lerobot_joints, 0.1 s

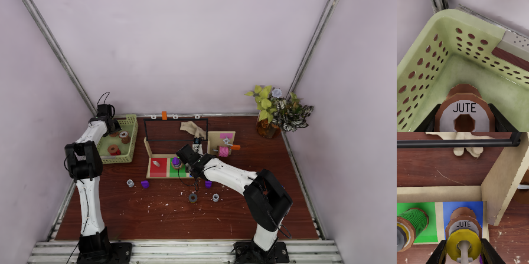R joints 47 100 70 -30 26 40, 347 -58 116, 61 -1 -79, -2 -100 0, 39. L joints 9 143 123 -35 -13 -18, 602 435 59, 51 30 -81, 52 -86 1, 53. Camera -112 -68 900, 63 0 -77, -1 -100 -1
{"right_j1.pos": 46.6, "right_j2.pos": 100.1, "right_j3.pos": 69.8, "right_j4.pos": -30.4, "right_j5.pos": 26.0, "right_j6.pos": 40.1, "right_grip.pos": 42, "left_j1.pos": 9.5, "left_j2.pos": 143.3, "left_j3.pos": 122.8, "left_j4.pos": -35.3, "left_j5.pos": -12.7, "left_j6.pos": -18.5, "left_grip.pos": 58}

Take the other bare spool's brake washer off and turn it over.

{"right_j1.pos": 47.2, "right_j2.pos": 99.0, "right_j3.pos": 70.6, "right_j4.pos": -32.4, "right_j5.pos": 25.9, "right_j6.pos": 40.6, "right_grip.pos": 0, "left_j1.pos": 9.5, "left_j2.pos": 143.3, "left_j3.pos": 122.8, "left_j4.pos": -35.3, "left_j5.pos": -12.7, "left_j6.pos": -18.5, "left_grip.pos": 14}
